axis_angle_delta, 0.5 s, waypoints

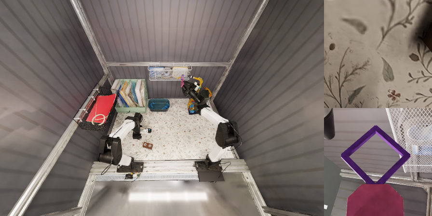R 505 -123 425, 74 59 32, 20 26 -95, 39. L 232 257 84, 0 1 -100, -100 -5 -1, 59. Camera -125 54 897, 63 0 -77, -1 -100 -1

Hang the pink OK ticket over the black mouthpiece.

right position: -1.1 -1.0 2.1; rotation: 0.25 -0.94 0.23 5.0; gripper: 0.0
left position: 0.0 0.0 0.0; rotation: -0.98 -0.07 -0.16 0.1; gripper: 6.0
